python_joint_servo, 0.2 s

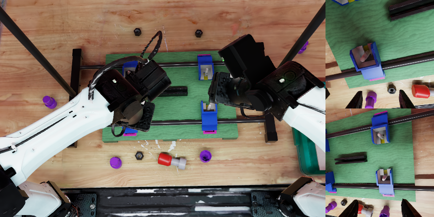R joints 36 78 69 -58 0 43, 257 -124 172, 32 22 -92, -9 -96 -27, 57. L joints -49 92 73 -67 -8 -34, 215 98 114, 14 4 -99, -24 -97 -7, 44. Camera -7 3 846, 32 3 -95, -1 -100 -3
right.servo_j([0.630, 1.367, 1.203, -1.007, -0.003, 0.753])
right.gripper.move(0.057)
left.servo_j([-0.849, 1.613, 1.270, -1.161, -0.138, -0.585])
left.gripper.move(0.044)

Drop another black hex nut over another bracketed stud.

right.servo_j([0.630, 1.366, 1.203, -1.005, -0.003, 0.753])
left.servo_j([-0.979, 1.511, 1.120, -1.153, -0.022, -0.408])
left.gripper.move(0.045)
